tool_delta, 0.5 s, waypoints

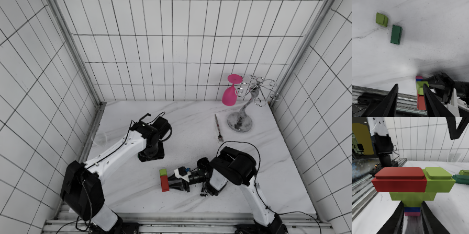R -34 853 315, -98 10 -18, -18 1 98, 31. L -106 741 390, -5 98 17, 98 2 19, 46. Camera 893, 0 76 64, 100 0 0

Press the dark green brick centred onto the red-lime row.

R500500500500500500469 L596447606490510528504
